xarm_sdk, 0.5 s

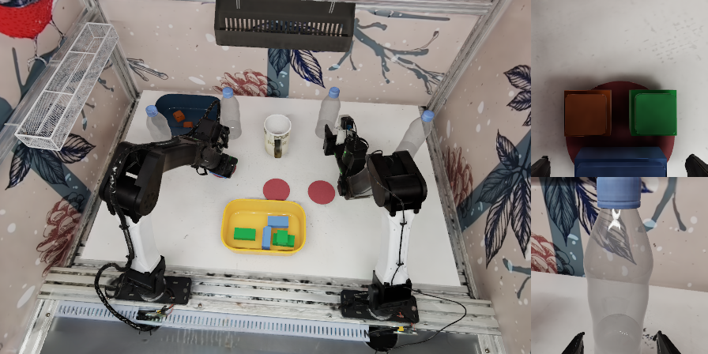R 536 -191 114, 98 21 -5, 21 -98 0, 48. L 410 183 35, 41 -13 -90, -32 -95 0, 91. Camera -192 -7 946, 53 3 -85, 7 -100 1
right.set_servo_cartesian([535.7, -190.9, 114.4, 176.6, -87.1, 15.7])
right.set_gripper_position(451)
left.set_servo_cartesian([410.3, 182.9, 35.2, -179.8, -25.6, -18.5])
left.set_gripper_position(850)

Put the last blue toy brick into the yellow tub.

right.set_servo_cartesian([535.7, -190.9, 113.8, 176.6, -87.1, 15.7])
right.set_gripper_position(460)
left.set_servo_cartesian([401.6, 185.4, 22.8, -179.9, -24.0, -18.4])
